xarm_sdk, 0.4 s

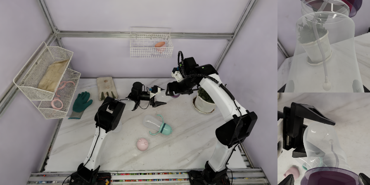R 381 -141 248, 29 29 -91, 28 -94 -21, 87. L 422 -106 159, -7 -100 -1, -95 8 -30, 78. Camera -143 82 870, 65 -3 -76, -2 -100 2
right.set_servo_cartesian([380.8, -141.1, 247.9, -167.2, -20.8, 11.8])
right.set_gripper_position(794)
left.set_servo_cartesian([421.5, -105.5, 159.0, -92.6, -72.5, 178.2])
left.set_gripper_position(710)

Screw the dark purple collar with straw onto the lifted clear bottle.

right.set_servo_cartesian([380.5, -142.4, 254.1, -167.3, -21.6, 11.6])
right.set_gripper_position(801)
left.set_gripper_position(339)
